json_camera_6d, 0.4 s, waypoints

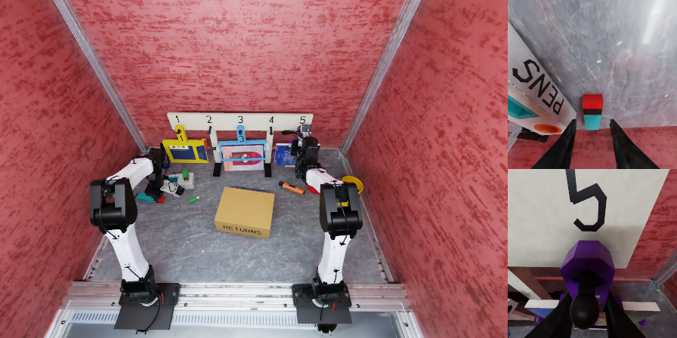R 211 -137 966, 1 -64 77, 100 1 0, 34. L -436 115 966, -25 58 77, -13 77 -62, 48. Camera 881, 0 -63 -77
{"right": {"position": [0.211, -0.137, 0.966], "rotation": [0.004, -0.772, -0.635, 1.000, 0.007, -0.002], "gripper": 0.034}, "left": {"position": [-0.436, 0.115, 0.966], "rotation": [0.960, 0.252, 0.120, -0.125, 0.774, -0.621], "gripper": 0.048}}

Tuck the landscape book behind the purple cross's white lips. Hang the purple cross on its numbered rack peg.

{"right": {"position": [0.211, -0.138, 0.967], "rotation": [0.004, -0.773, -0.635, 1.000, 0.007, -0.002], "gripper": 0.055}, "left": {"position": [-0.440, 0.121, 0.985], "rotation": [0.961, 0.250, 0.115, -0.131, 0.784, -0.607], "gripper": 0.048}}
